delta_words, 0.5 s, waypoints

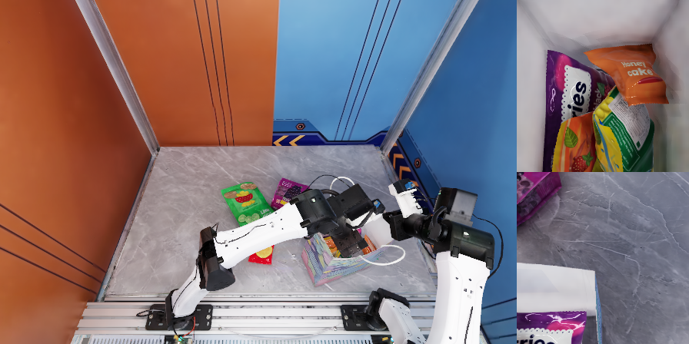R 366 616 348, -19 73 66, 96 0 28, 2. L 247 628 302, 54 82 18, 32 0 -95, 82. Camera 879, -1 77 64, 100 1 0

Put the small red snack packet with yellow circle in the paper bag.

R tipaway 0 close 2 L left 67 up 70 near 9 ccw 4 tipright 5 close 1
